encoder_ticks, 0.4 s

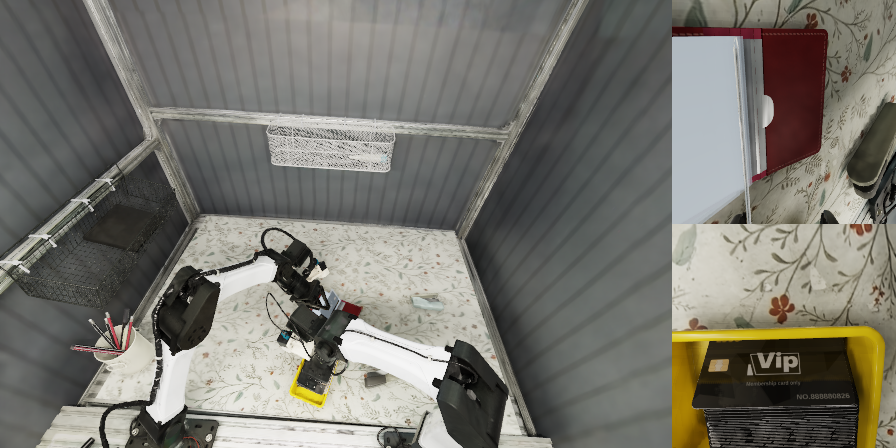R joints 59 91 64 -53 -2 -13, 155 -32 85, 5 17 -98, 95 -30 0, 93. L joints -32 122 90 -42 42 -17, 328 -30 68, -19 -68 -71, -28 -66 70, 33. Camera -78 -69 843, 70 1 -71, 5 -100 3
2717,3081,2778,1450,2027,1897,93,1687,3434,3073,1574,2530,1850,33

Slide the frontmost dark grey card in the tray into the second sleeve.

2737,3110,2776,1484,2033,1916,93,1646,3433,3091,1584,2520,1795,34
